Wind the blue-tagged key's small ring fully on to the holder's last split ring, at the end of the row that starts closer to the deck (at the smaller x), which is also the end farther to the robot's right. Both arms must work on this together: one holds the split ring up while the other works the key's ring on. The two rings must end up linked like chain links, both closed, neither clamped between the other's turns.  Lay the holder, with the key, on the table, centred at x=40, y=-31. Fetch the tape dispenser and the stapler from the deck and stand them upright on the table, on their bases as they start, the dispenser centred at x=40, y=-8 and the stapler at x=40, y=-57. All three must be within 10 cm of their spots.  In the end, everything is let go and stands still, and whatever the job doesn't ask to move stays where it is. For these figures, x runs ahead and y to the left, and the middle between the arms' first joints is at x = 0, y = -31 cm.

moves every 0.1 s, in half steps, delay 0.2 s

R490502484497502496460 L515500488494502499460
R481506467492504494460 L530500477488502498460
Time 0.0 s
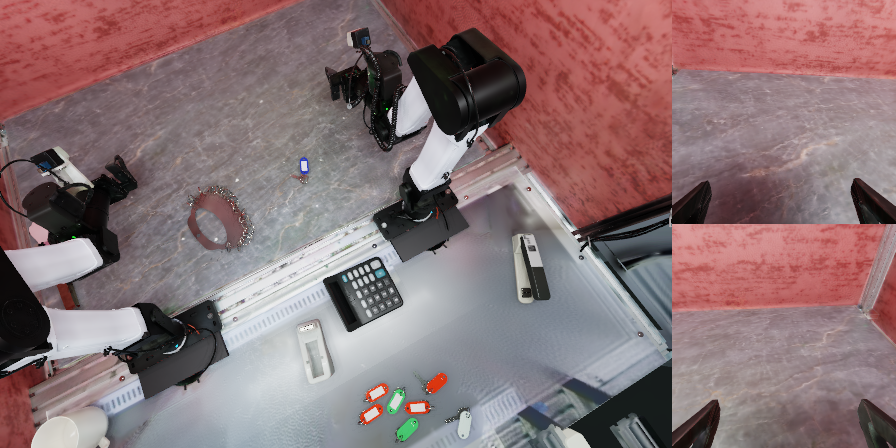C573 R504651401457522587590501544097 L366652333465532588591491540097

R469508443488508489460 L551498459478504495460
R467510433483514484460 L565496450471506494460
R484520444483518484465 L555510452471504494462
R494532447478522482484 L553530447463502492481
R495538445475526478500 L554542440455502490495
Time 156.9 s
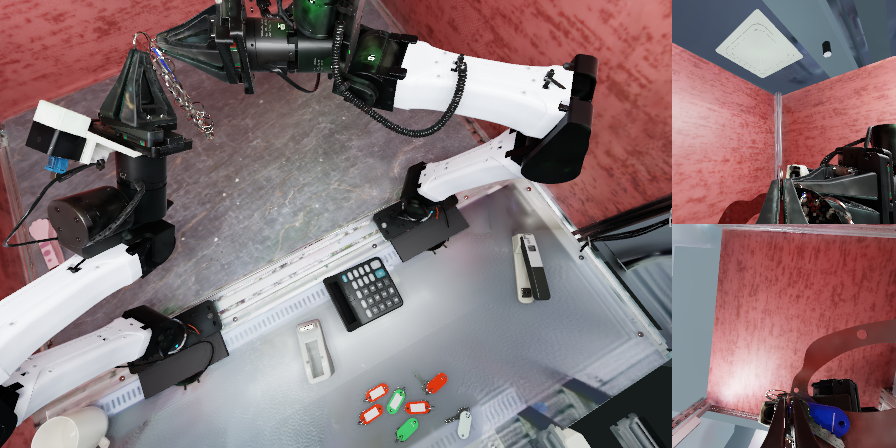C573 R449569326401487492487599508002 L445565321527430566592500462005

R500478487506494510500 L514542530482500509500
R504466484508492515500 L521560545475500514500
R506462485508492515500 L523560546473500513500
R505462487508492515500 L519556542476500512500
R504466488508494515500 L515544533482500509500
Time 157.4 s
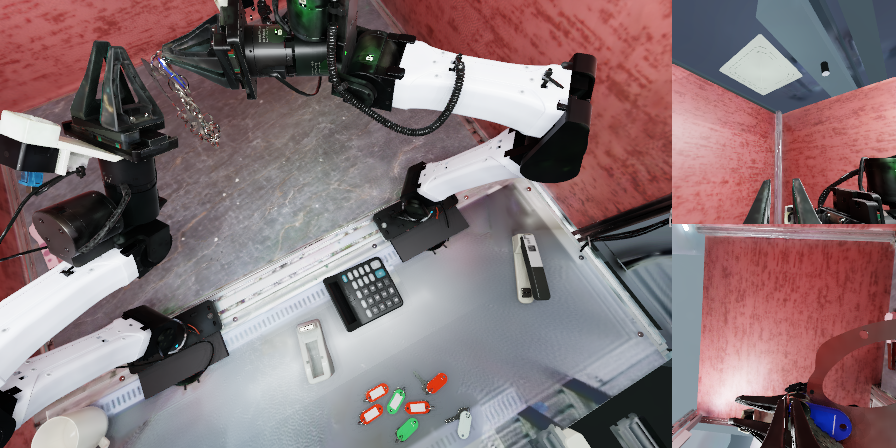C573 R448573327400493494493600506002 L444561317525425561592499462013

R505470491507498513500 L506530514474500511500
R505478496504502509500 L500516500466500514500
R503488499503504504500 L495510488459500517500
R503496499 L495512488455500517500
R504502502500506500500 L502524505449500520500
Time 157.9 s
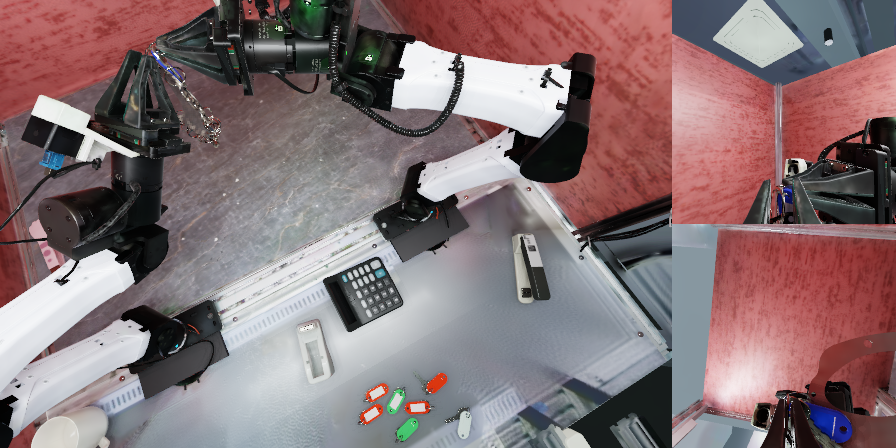C573 R448569326401488491487599509002 L444566319530439573593500462013

R503504506499508502500 L506528514443500522500
R503508506499510502500 L506528514443500522500
R503512508498510499500 L505526512444502520500
R504520509499510497500 L503524508447502519500
R504522509497510496500 L502522505447502519500
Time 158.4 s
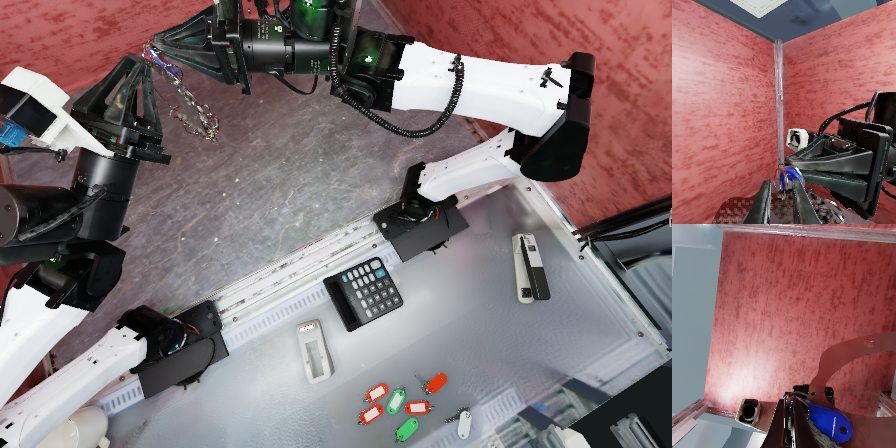C573 R448568326401486493485598510002 L444569320536469588593502463013

R504524509497510496500 L499520502448500518500
R505524507497510496500 L500518504448500518500
R504524509499508497500 L500522504448500518500
R504524509499506497500 L499522502448500518500
R505520507 L497516496449500516500
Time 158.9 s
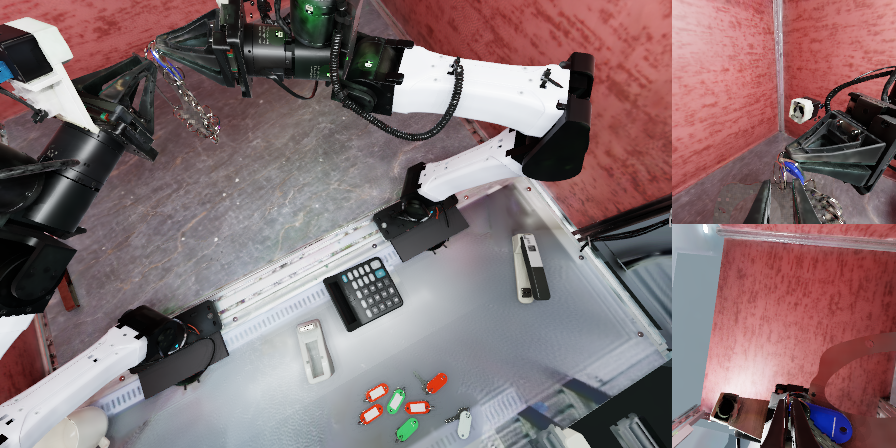C573 R448570327401486497486598511002 L445571323537503593593502463013

R505518507 L497506494450500517500
R506514505 L497502492451502515500
R504516505 L499502493450502517500
R504518505 L500506491449502516500
R503518504 L500506491450500517500
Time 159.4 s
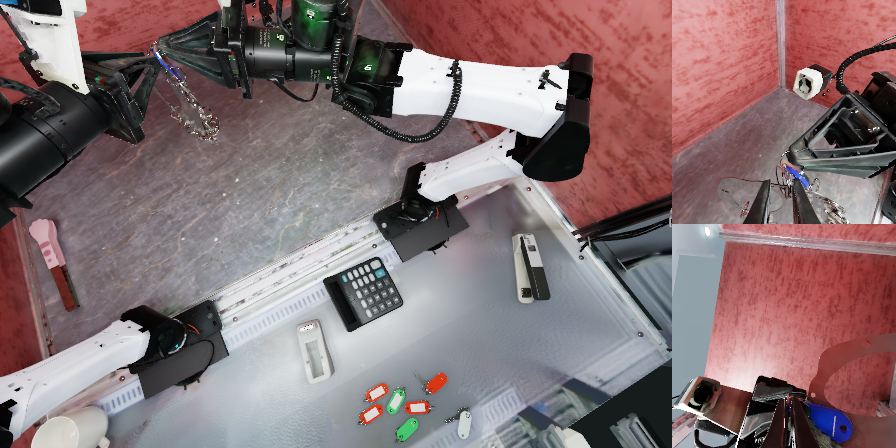C573 R448570328401485498485598511002 L445572324534534587593502463013

R502518501 L500506491451500515500
R500516500 L498504490451500515500
R499514497 L498504487466500509500
R497512496 L496506486480498503500
R497506496 L493512478488498501500
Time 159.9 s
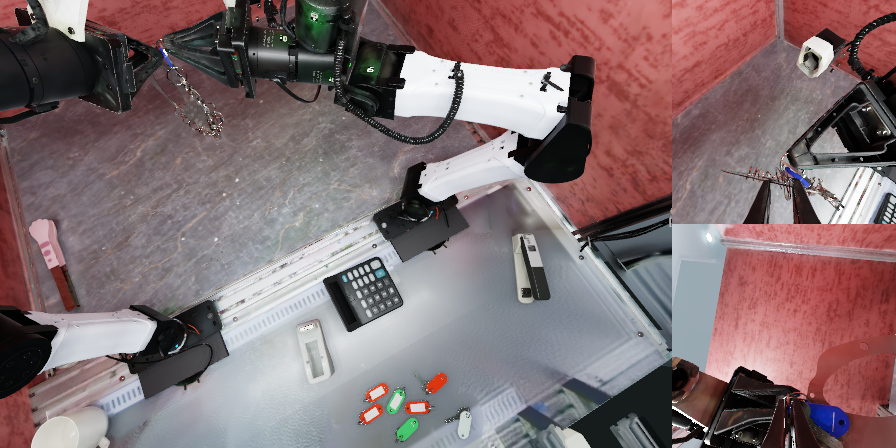C573 R449572329401486501486598511002 L446571327528565571592502461013

L497498485
R500494500 L499488493
R500494500 L501484498505498494500
R500494500 L503482499507500495500
R500494500 L502482501507500495500
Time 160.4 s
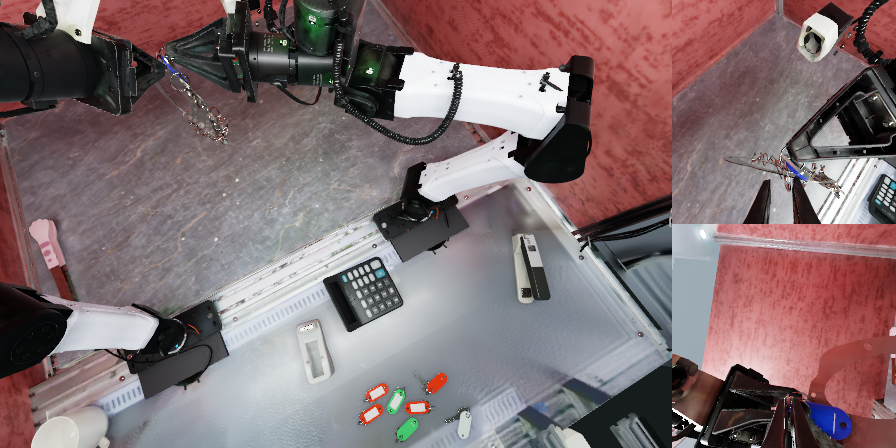C573 R449573328401488499488599511002 L445575324526571566592501462013

R500494500 L502482501506500497500
R500494500 L502482501506500497500
R500494500 L502484501506500497500
R500496500 L502494501
R500494500
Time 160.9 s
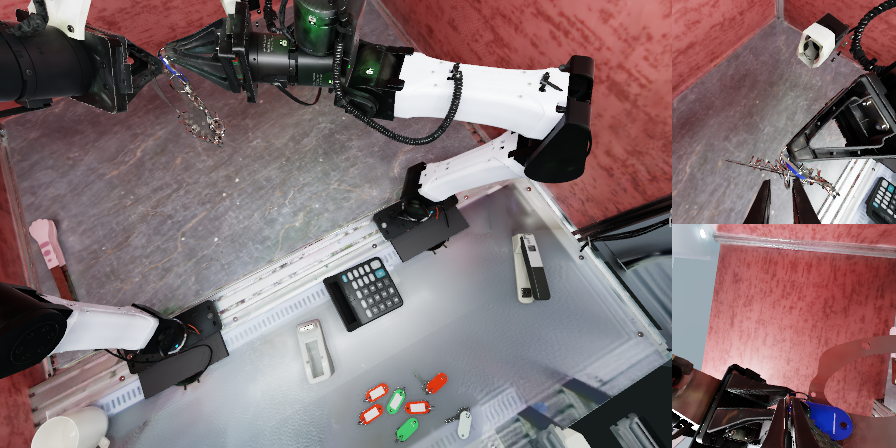C573 R449573328401488499488599511002 L445572324527569567593500462013

R500496500
R500496500 L500506500
L502506501
L500506500
L500504500
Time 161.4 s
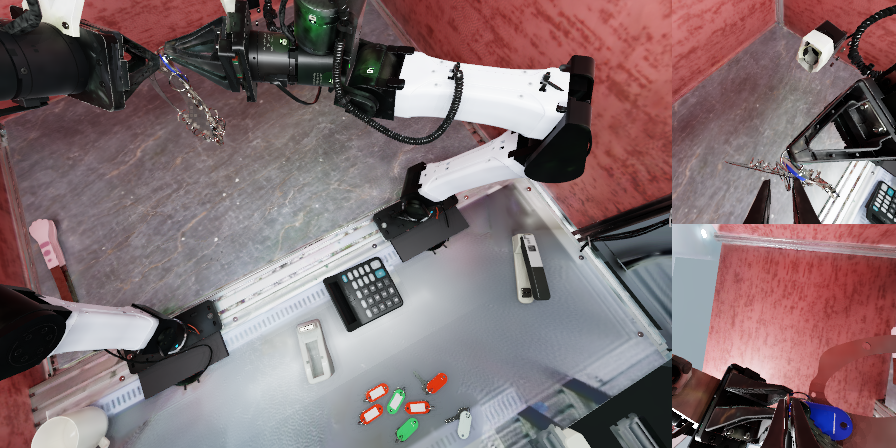C573 R449573328401487499487599511002 L445572324528568568593500462013

hold
hold
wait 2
L502506496
L506510492
L506510492
